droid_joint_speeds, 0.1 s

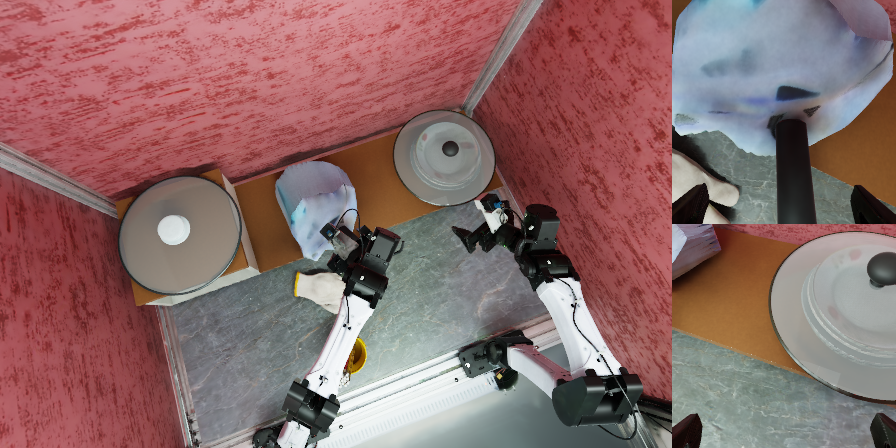R joints -17 75 53 -23 -30 -24, 364 -333 196, 74 27 -62, 34 -94 0, 97. L joints -45 124 117 -58 -28 -69, 413 -7 180, 60 6 -80, 41 -88 25, 86. Camera 250 77 1064, 25 -8 -97, -34 -94 -1

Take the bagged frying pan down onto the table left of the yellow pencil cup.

[0.00, 0.00, 0.00, 0.00, 0.00, 0.00, 0.02, -0.04, 0.12, 0.16, -0.09, -0.01, -0.10, 0.13]
